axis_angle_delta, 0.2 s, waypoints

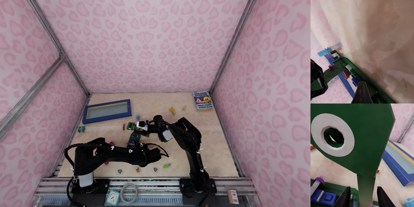R 328 66 85, 12 97 -19, 97 -8 22, 41. L 225 33 33, 71 19 -68, -70 12 -70, 0. Camera -114 -80 884, 64 1 -77, 0 -100 -2

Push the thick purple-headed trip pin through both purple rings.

right position: 0.0 0.0 0.4; rotation: 0.88 -0.48 -0.04 0.9; gripper: 4.2
left position: 0.2 -1.2 0.2; rotation: -0.89 -0.43 -0.15 3.4
